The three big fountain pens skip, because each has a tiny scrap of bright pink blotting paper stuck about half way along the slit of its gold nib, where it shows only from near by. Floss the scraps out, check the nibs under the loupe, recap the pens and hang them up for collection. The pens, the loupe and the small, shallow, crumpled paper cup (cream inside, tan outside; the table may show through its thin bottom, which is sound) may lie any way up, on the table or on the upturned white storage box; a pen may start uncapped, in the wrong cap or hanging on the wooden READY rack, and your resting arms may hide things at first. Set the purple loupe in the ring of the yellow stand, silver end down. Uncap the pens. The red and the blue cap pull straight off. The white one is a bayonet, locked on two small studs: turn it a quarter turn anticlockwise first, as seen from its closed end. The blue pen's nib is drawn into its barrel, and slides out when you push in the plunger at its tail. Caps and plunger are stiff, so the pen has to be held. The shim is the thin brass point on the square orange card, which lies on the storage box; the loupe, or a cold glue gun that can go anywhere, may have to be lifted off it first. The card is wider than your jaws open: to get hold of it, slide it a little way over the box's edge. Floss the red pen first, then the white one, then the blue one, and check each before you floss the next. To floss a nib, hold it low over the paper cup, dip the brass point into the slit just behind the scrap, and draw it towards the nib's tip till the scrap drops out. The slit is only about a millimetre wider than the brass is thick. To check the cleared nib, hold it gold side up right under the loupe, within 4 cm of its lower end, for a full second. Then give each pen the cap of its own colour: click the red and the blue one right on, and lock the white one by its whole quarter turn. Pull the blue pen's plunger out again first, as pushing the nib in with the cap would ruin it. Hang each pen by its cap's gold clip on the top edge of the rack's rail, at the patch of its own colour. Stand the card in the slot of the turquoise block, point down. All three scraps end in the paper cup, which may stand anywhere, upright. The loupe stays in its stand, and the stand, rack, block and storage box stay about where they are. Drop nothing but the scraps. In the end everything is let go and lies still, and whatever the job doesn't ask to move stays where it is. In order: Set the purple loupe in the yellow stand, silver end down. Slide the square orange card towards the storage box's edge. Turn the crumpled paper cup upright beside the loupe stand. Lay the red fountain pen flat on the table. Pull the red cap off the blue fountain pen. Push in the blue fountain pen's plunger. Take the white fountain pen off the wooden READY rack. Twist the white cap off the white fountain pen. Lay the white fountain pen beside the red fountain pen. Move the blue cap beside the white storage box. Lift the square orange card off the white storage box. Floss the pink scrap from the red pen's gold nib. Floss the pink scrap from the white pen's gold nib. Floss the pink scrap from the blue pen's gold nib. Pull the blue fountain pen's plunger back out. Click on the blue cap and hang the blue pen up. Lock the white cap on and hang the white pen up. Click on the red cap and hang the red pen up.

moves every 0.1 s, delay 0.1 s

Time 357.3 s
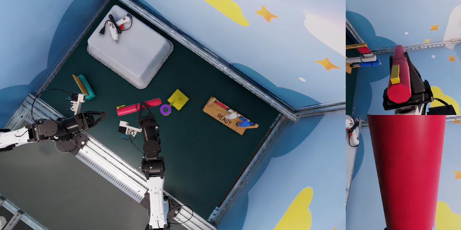C586 R474768284479509597510401511026 L437764272594508533514402484047

R559527487501520536490 L487560511539509546500
R553519488505518535490 L487553509535512542500
R554520488508519536490 L485550508533516541500
R558525487509520538490 L483551509532519542500
R562530486510521540490 L482553509530523542500
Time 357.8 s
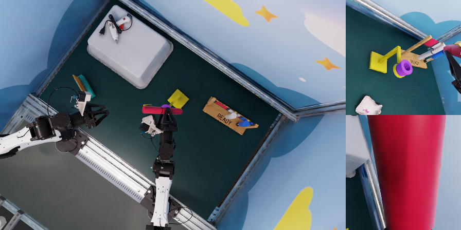C586 R500788280505512599555417508026 L432787279582543537557441443047

R563529487513522541490 L482553509528526542500
R562530489515522540490 L481553508524530540500
R562536490516522540490 L481552507521533538500
R563539489518521540490 L483544504516532532500
R563538488520522539490 L486537500513530526500
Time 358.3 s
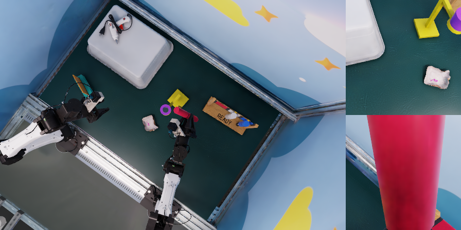C586 R523804275528512595584449482026 L427805285566569531556484418047

R561534489522521536490 L490524496508523517500
R558531490524520533490 L492513494505516510500
R547526498521515525490 L494509494502509506500
R538522505518511517490 L495507495500506504500
R523511510514506509490 L496507496499503504500
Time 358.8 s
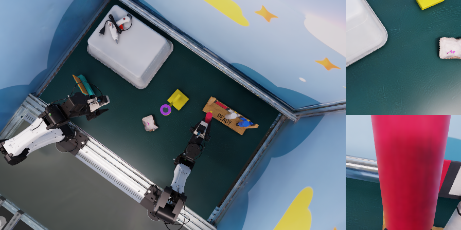C586 R546824273548513587588491452026 L424812286560576526539501408047

R516498513512503503490 L496507496498503503500
R509488508510501499490 L496507496498502503500
R506486504508501498490 L496506496498501503500
R504490500505501498490 L497505497498501502500
R504494499504501499490 L498504498
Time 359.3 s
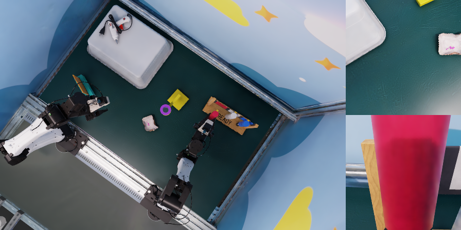C586 R550827277551509586586500449026 L424812285559577524536501407047

R504495499503501499490 L499502499
R503496499
R503497499
R502498500
hold
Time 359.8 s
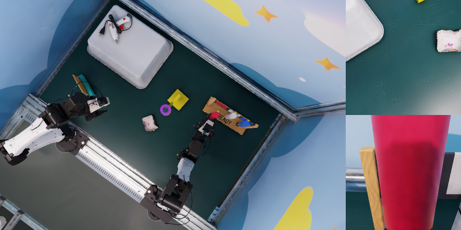C586 R551825277551507586586501448026 L423813285558578522536500407047

hold
hold
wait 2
R505501506
R510501511499500501490
R515502518498500501490
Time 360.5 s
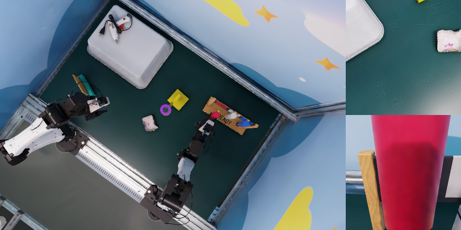C586 R553824279552505585585501448026 L423813285558578523536500407047

R517505521496500502490
R512510519495499503490
R508515515495498503490
R503517509495498503490
R501517506495498503490
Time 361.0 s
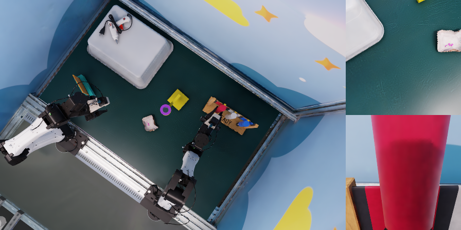C586 R559823285553504585585501447026 L423813285558578523536500407047

R498512504496498502490
R497508502497498502490
R497506502498498501490
R497506502497498501490
R497506502497498501490
R497506502498498501490
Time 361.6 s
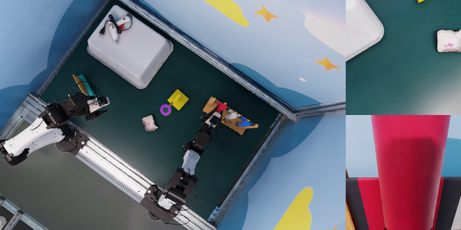C586 R559825286553507584585501447026 L423813285558578523536500407047

R498504501
R498502501
R499502500
hold
hold
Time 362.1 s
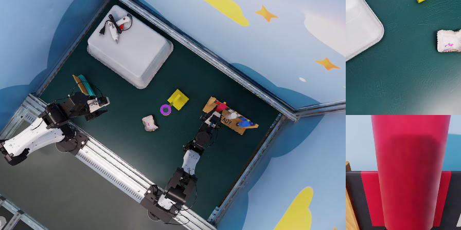C586 R558827286552508585585501448026 L423813285558578523536500407047

hold
R500503500
R500505500
R500508500
R499509500
R499514500
R499518499
R498520499
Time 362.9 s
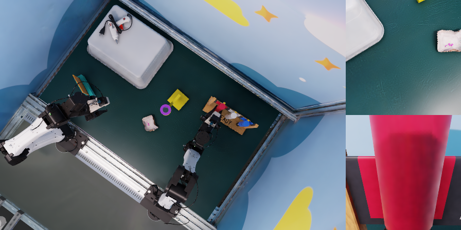C586 R559830287552508585585501448026 L423813285558578523536500407047

R498522498
R498518497
R497515497
R497508496
R497503496
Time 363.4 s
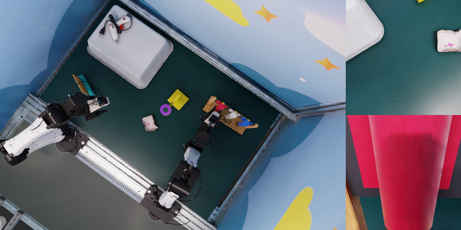C586 R559837287552509585585501448026 L423813285558578523536500407047

R497502496
R497503496
R497503496
R498503497
R499502498
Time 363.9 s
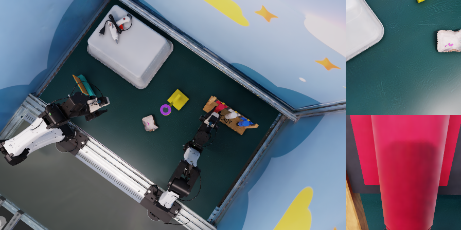C586 R559837286552508585585501448026 L423813285558578523536500407047

R499503499
R499503499
R500503499
R500503499
R500503500
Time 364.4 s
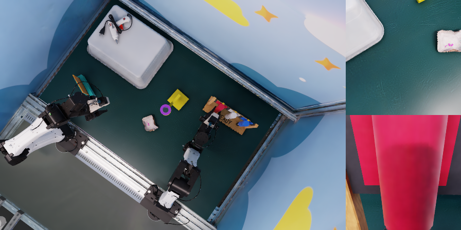C586 R558837286552507585585501448026 L423813285558578523536500407047

R499503500
R500503500
R500503500
R500503500
R500503500499501500525
R500502500499501500525
R501502499499501500522
R501500500
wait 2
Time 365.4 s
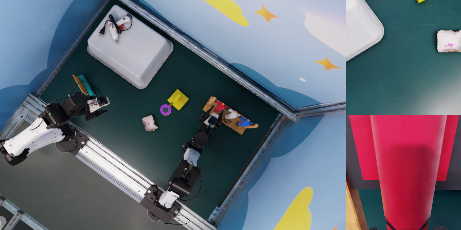C586 R558838286552508585585501448049 L423813285558578523536500407047

hold
hold
R498499498
R496498496
R490497487
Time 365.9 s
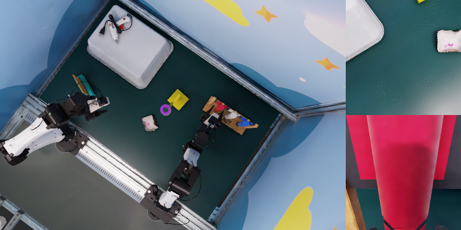C586 R559838285553509585585501447049 L423813285558578523536500407047

R485494479
R482485475503500499500
R482469476506500497500
R478453469508503496500
R473447461507505497500
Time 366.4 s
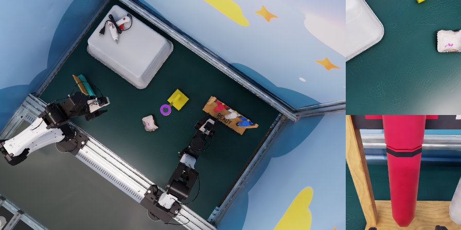C586 R552844275553518583585500447049 L423813285558578523536500407047

R468443452506508498500
R467443449504510499500
R468451446501512501500
R470462443498513504500
R478478451496512505500
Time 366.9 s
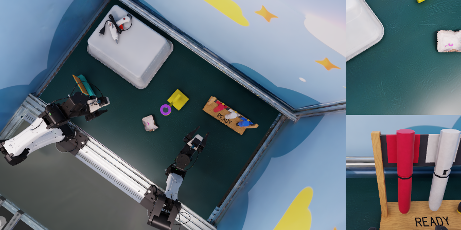C586 R538822257559510580580500440049 L423813285558578523536500407047

R485492460494511506500
R495509476492508505500
R499516486492506505500
R502514492495504504500
R500507495498502503500
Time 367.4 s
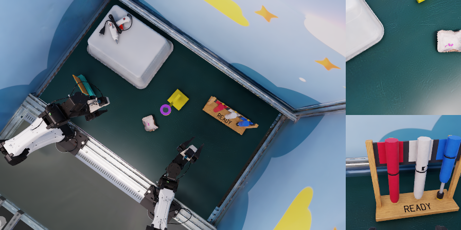C586 R533816246566515573574500433049 L423813285558578523536500407047

R499501497
R499499497
R499497498
R499496498
R499496499
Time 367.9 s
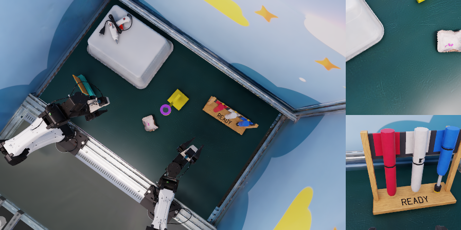C586 R533818245567518572573500432049 L423813285558578523536500407047

R499498500
hold
hold
hold
hold
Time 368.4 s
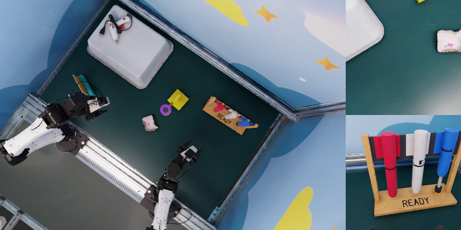C586 R532817245567517572573501432049 L423813285558578523536500407047

hold
hold
hold
hold
hold
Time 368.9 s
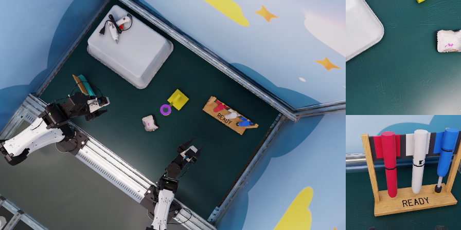C586 R532817245567517572573501432049 L423813285558578523536500407047

hold
hold
hold
hold
hold
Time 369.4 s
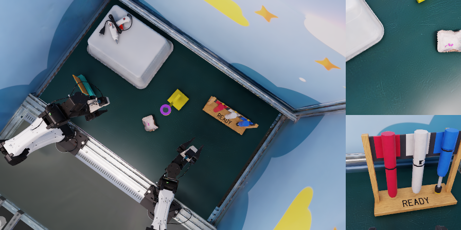C586 R532817245567517572573501432049 L423813285558578523536500407047

done
